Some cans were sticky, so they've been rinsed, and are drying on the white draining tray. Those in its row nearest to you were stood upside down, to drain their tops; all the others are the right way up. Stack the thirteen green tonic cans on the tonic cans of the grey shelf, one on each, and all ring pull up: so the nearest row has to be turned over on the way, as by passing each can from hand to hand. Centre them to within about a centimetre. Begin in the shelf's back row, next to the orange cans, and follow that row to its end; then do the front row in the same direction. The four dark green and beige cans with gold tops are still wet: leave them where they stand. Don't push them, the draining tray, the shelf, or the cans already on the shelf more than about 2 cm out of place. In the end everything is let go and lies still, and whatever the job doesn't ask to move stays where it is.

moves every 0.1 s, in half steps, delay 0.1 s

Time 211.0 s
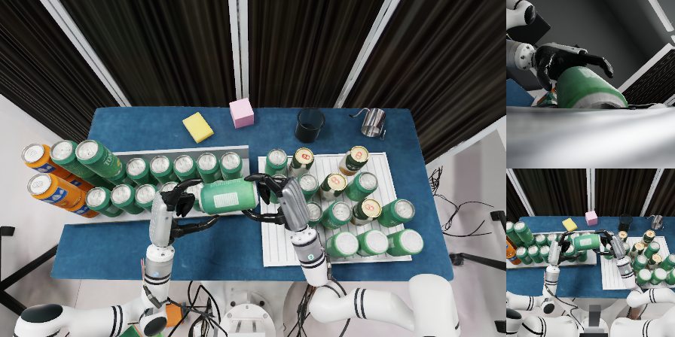C568 R496634288401487503512426566065e583637232 L475633284596483523472424559090e402639223

R494494499 L509502505
R497492500 L504502505
R500492500 L501502504
R503492500 L498502504
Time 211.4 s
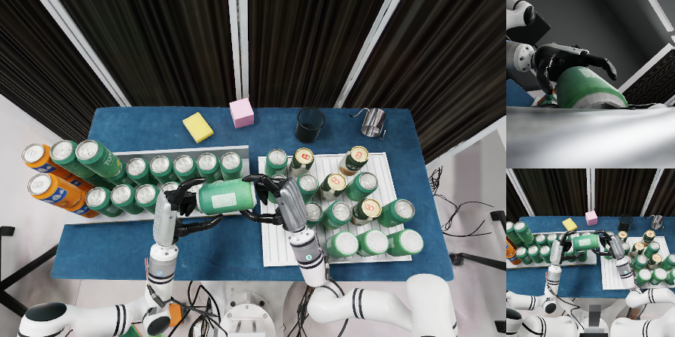C568 R495634288401487503512426566065e582637232 L477633284596483523473424559090e403639223

R503492500 L498502504
R503492500 L498502504
R502494499 L497502502
R502496499
hold
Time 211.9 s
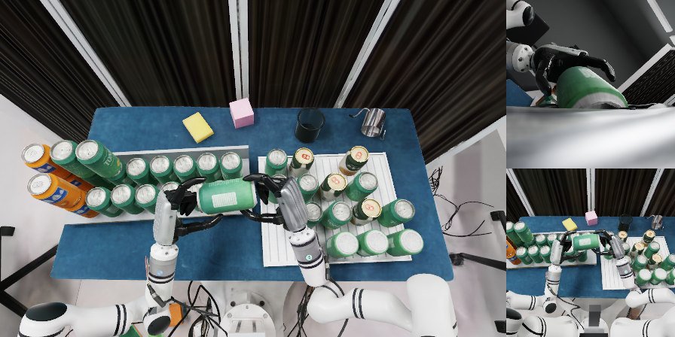C568 R495633288401486503513426566065e582637232 L477633285596483523472424559090e403639223

hold
hold
L500500500500500500460
L500500500500500500460
L500500500500500500460
